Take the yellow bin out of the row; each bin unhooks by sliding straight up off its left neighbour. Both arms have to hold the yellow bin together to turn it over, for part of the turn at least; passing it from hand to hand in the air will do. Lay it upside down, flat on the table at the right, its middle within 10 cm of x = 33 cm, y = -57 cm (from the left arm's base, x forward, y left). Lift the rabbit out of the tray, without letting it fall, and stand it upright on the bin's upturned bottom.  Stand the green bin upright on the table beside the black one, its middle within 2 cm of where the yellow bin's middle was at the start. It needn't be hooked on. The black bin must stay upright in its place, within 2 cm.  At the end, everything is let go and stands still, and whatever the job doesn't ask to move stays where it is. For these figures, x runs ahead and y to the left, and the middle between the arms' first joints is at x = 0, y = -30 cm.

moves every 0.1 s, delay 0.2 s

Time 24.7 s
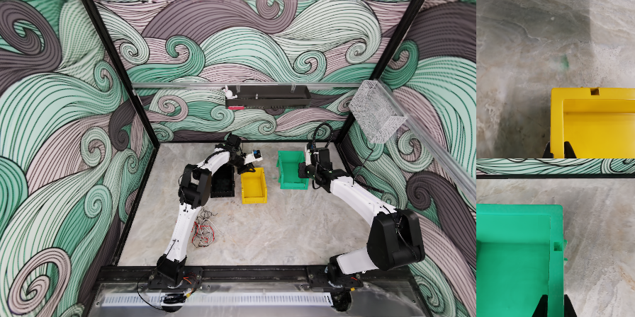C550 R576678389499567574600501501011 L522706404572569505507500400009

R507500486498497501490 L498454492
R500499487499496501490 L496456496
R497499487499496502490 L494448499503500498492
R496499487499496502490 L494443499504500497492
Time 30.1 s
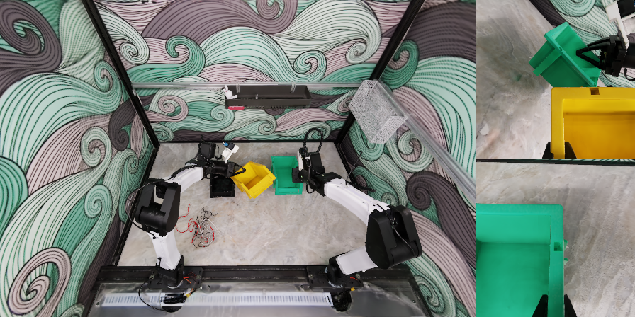C550 R568684387496570571600501505011 L508676382592536516537435433009

R469512511502503501490 L486472497496489488492
R469511513502504501490 L485472497496488488492
R472508513502504501490 L487474497497490489492
R468510512502503501490 L485474497496489489492
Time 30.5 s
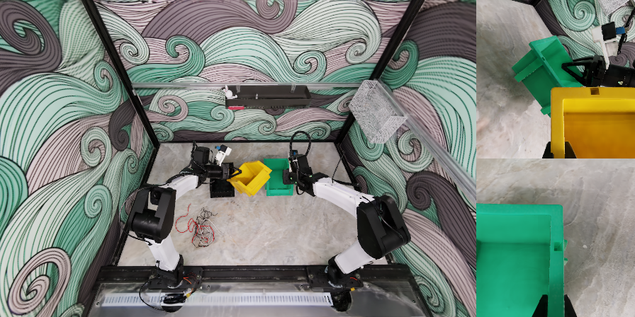C550 R559690388496571570600500505011 L503675379593530522537424447009

R468512511502504501490 L484475496496488488492
R472511510502503501490 L486477496497489490492
R469513510501503501490 L485476497496488489492
R468513511501503501490 L483475498496487489492
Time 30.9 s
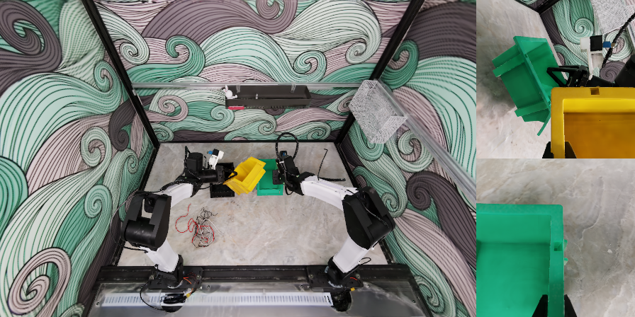C550 R548694391496571571600500506011 L498675376593525529535414463009

R473510511502504500490 L484478499497488491492
R471512509502503500490 L482478499496486490492
R471513507501503500490 L480479499494484489492
R470514507502503501490 L477483496492482489492
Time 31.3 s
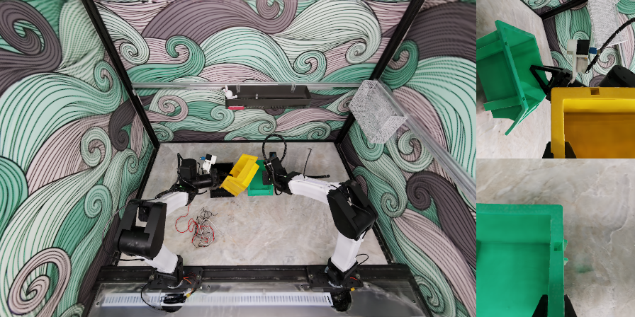C550 R538698393495571571600501506011 L494674372592520534529407478009

R471515505502502501490 L476483497492482489492
R479515503 L479483500496484491492
R485514503 L482484502498486493492
R492511503501503500490 L487485505502489496492
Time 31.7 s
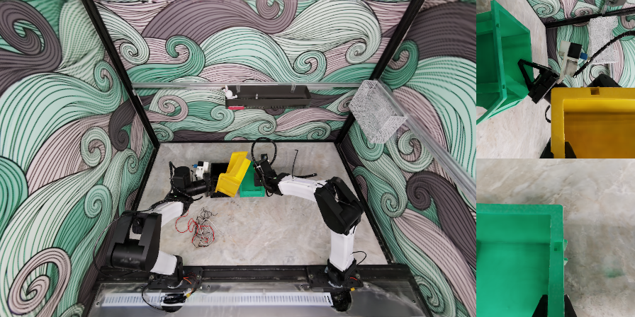C550 R528702394494570571600501507011 L488674368589518543521402496009

R495509502501503500490 L491485506504491498492
R497506502 L493485508507493499492
R498505502 L494485508508494500492
R498505501500502499524 L495485508509494501492
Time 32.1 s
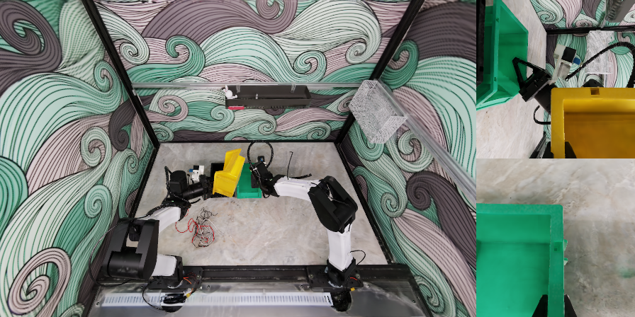C550 R526705394494570571600502507011 L485674366587517547517402505009

R499506501500502499524 L495486508509494501492
R499506501500502498519 L495486508509494501492
R500508499499502498500 L496487506508495501492
R501508498499502498500 L498491505505497500492
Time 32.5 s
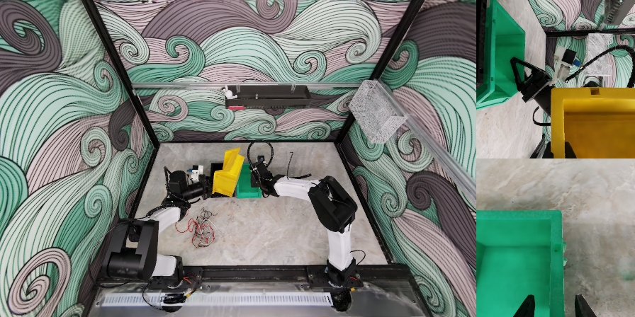C550 R525705395493569572600503506033 L484673367586516549516401504009

R502507498 L499496503503498500492
R503503497498501498500
R504499496498500498500
R505490492497500497500 L501502499
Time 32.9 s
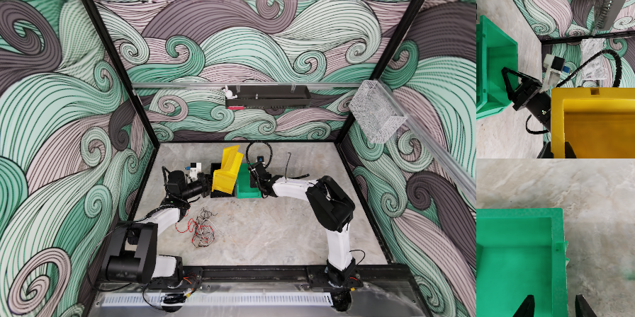C550 R525706395495569572600502505034 L483670369584513553517401499009

R506481488497500497500 L501502499
R505466484497500498500 L501502499
R504451482
R503453486
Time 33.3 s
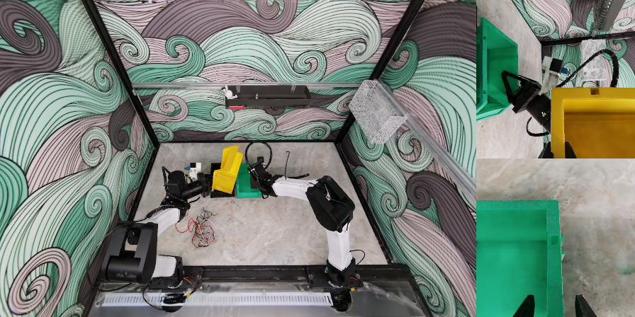C550 R526706393498571570600499504034 L483670369583513553517401498009

R502453484498499504500
R502458479494499506500
R501465477492498507500
R498459474491497511500
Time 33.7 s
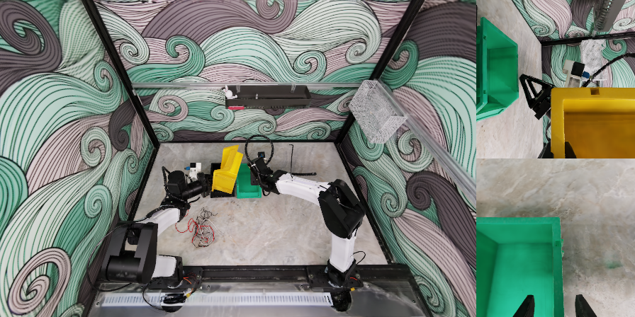C550 R525694390496571570600501504034 L483670369583513553517401499009

R497458470490496514500
R497459469489495515500
R497457468488495517500
R497456468487496518500
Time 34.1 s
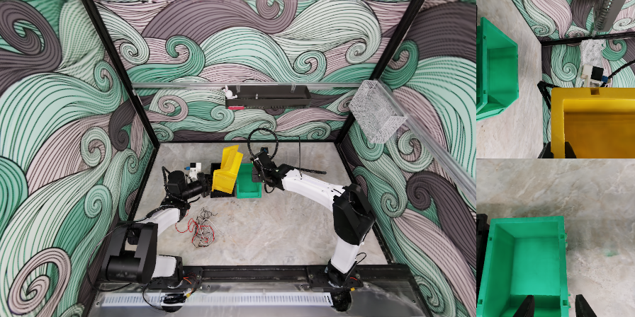C550 R525683385489574566599510505034 L483670369583513553517401499009

R497458469487496517500
R500458469486496518500
R502458468486496518500
R502459468486496517500
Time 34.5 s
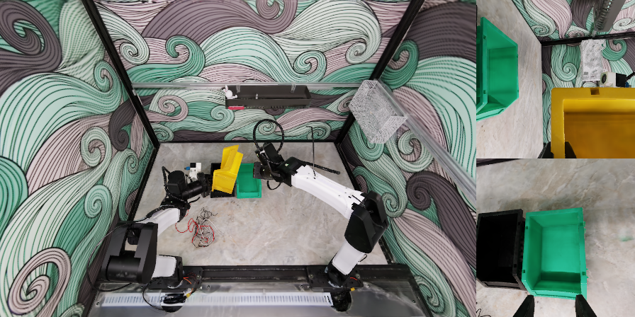C550 R522670378474577559596527507034 L483670369583513553517401499009

R500456468487496518500
R499455468487496519500
R500457469488496518500
R497456469488496520500
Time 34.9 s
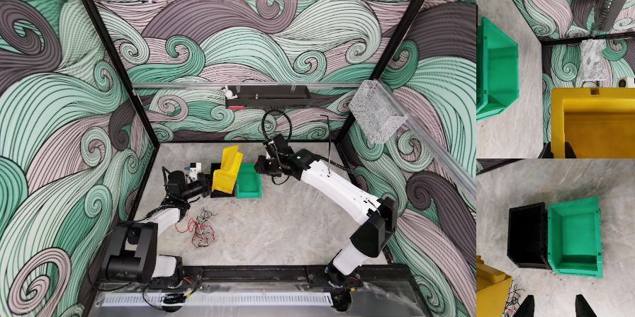C550 R521658373461577551590542504034 L483670369583513553517401499009

R494454470487495521500
R494460473489495519500
R490459475489495521500
R486461475488495522500
